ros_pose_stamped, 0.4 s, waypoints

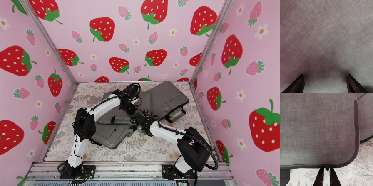R 263 -112 57, 44 0 -90, -3 -100 -1, 12. L 385 4 80, 17 -13 -98, -64 -77 0, 70. Camera -92 -88 879, 63 1 -78, 0 -100 -2
right_pose: {position: {x: 0.2634, y: -0.1125, z: 0.0572}, orientation: {x: -0.974, y: 0.016, z: -0.227, w: 0.004}}
right_gripper: {position: 0.0124}
left_pose: {position: {x: 0.3847, y: 0.0039, z: 0.0798}, orientation: {x: 0.935, y: -0.338, z: 0.101, w: 0.034}}
left_gripper: {position: 0.0696}

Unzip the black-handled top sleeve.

right_pose: {position: {x: 0.2657, y: -0.1274, z: 0.0573}, orientation: {x: -0.975, y: -0.010, z: -0.223, w: 0.005}}
right_gripper: {position: 0.0082}
left_pose: {position: {x: 0.3848, y: 0.0028, z: 0.0696}, orientation: {x: 0.940, y: -0.325, z: 0.097, w: 0.033}}
left_gripper: {position: 0.0704}
